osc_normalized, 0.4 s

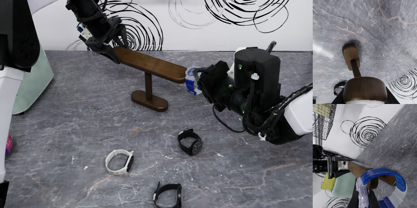R 335 -89 176, 85 48 -20, 6 -47 -88, 15. L 477 122 150, 11 -46 -88, 81 -47 35, 46. Camera -198 -20 541, 76 5 -65, 5 -100 -2

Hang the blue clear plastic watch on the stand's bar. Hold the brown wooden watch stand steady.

[0.083, 0.122, -0.015, -0.004, 0.000, 0.087, 0.81, 0.000, 0.000, 0.000, 0.000, 0.000, 0.000, 0.12]
